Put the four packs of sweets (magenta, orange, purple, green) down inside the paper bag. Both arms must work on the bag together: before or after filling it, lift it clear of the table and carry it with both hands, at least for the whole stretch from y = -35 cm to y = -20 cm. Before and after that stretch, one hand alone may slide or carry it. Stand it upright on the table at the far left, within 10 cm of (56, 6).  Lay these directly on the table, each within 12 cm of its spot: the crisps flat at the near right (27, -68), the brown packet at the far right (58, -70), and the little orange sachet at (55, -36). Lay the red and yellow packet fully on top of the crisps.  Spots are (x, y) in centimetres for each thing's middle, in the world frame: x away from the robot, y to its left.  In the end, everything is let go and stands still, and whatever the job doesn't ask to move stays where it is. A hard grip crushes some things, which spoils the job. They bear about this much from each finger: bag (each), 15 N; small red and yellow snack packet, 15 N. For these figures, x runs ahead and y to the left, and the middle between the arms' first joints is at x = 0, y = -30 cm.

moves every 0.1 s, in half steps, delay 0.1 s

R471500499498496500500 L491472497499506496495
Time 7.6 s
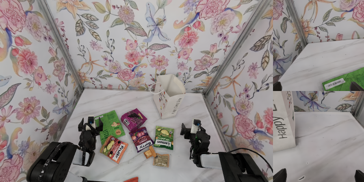C546 R590688352515530594599496486094 L426676357478506597595524520095

R443498498498492500500 L481444495501510494495
R422496498498488500500 L475416494502516489495
R447490497500494502500 L488444500499516492495
R451486497500498502500 L500466498484524489495
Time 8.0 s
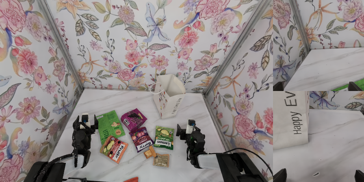C546 R579689351507533594600495494094 L420660355480498598596519520088

R442484496498498502500 L501480492471528487495
R422482498498494500500 L491456483471530483495
R445478502 L502462487477528486495
R450476507500500502500 L509478482469530485495
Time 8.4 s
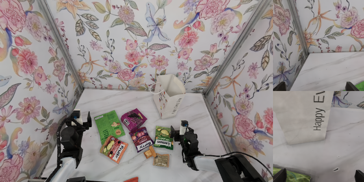C546 R567690349501536593600494501094 L416649353488503599598516511081

R442474506498500502500 L512492474462532482495
R421472504498496502500 L502464463464530480495
R442472504500498502500 L509458468475526484495
R448476503498500500500 L516460467476526482495
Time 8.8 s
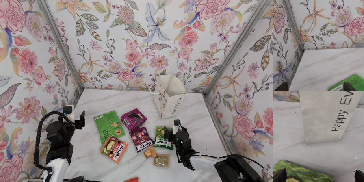C546 R556688349496539592600494507094 L414641350498516599599511500074

R443476502496500501500 L517470460472526481495
R421470502494496501500 L508452454474522480495
R440472503 L512456463483520487495
R445480500494500499500 L520482476488518490495
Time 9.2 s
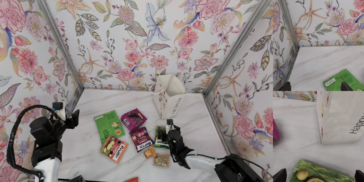C546 R544686348491542591599494512094 L413632345506524597600503493068

R443488498491500497500 L522514488488514492495
R422486496491496497500 L515514493491510495495
R441488500494498499500 L509502494496506499495
R445494498491500497500 L506496497500506500495
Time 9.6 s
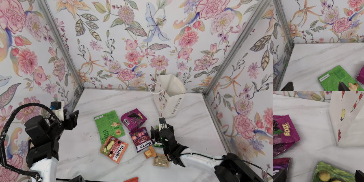C546 R533684347487545588598494517094 L415635343512529595599499488061

R440496496489500496500 L504492497
R420492496487498496500 L504488499
R438492497491498497500 L502490500
R444496496491500495500 L502490500
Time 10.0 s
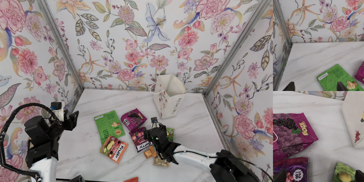C546 R521684346484550585597494522094 L415634343513529595599499486058

R442500492489500494500
R421496492487498494500
R438492493491498495500
R444494492491500495500
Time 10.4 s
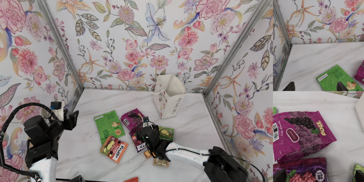C546 R509683345481555581596494526094 L416634343514528595599499486058

R441500490489500494500
R423500489489498494500
R440498492491498495500
R444500492491498495500
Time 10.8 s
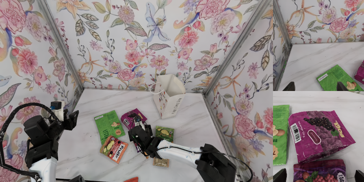C546 R498684343479560578595494530094 L416634343514528595599499486058

R439502490491498494500
R419502490489496494500
R435500487491496495500
R439504487491496495500
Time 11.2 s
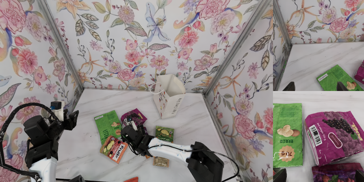C546 R487684342478563574594494533094 L416634343514528595599499486058

R439510487489496496500
R417512488489492496500
R434510485491494497500
R436518485489494498500
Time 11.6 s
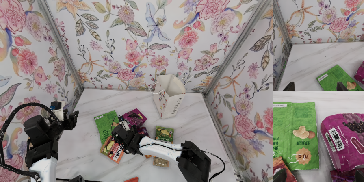C546 R476685341476566571593494537094 L416634343514528595599499486058

R439522488489494498500
R428522495490494500500
R435524491492494499500
R450526493492494499500
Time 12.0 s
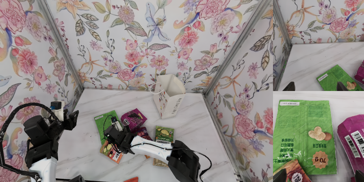C546 R466688340474569567592496540094 L416634343514528595599499486058

R463524496494496501500
R470522501
R474518503496498501500
R474514503
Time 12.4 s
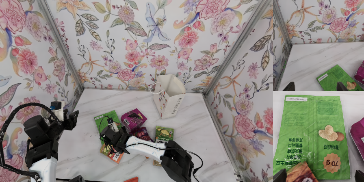C546 R462692340473571565591497542094 L416634343514528595599499486058

R476510500
R478510502496500503500
R478514500
R478514500
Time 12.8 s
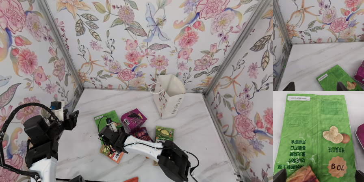C546 R460694341472571564591498542094 L416634343514528595599499486058

R484510499
R487506498
R489500498
R489498498
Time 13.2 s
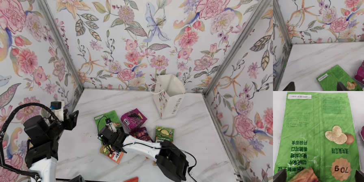C546 R459695341472572564591498542094 L415634343514528595599499486058

R489500498
R491502497
R491502497
R495502497
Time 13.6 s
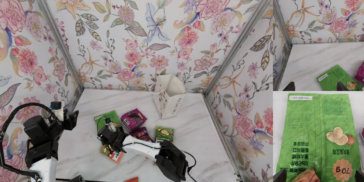C546 R458695341472572564591499542094 L415634343514528595599499486058

hold
hold
hold
hold
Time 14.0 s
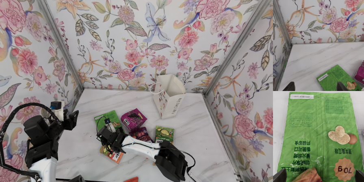C546 R458695341472572563591498542094 L415634343514528595599499486058

R494512523500488500500
R489524543500478500500
R485530551500472500500
R489532551502478502500
R487524539505482503500
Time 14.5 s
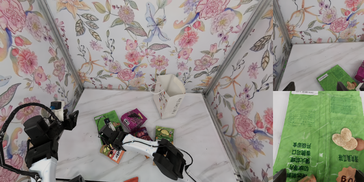C546 R457701346468574559587498550094 L415634343514528595599499486058

R480516522505486505500
R480506514505488505500
R482506511505492505500
R488508510503494504500
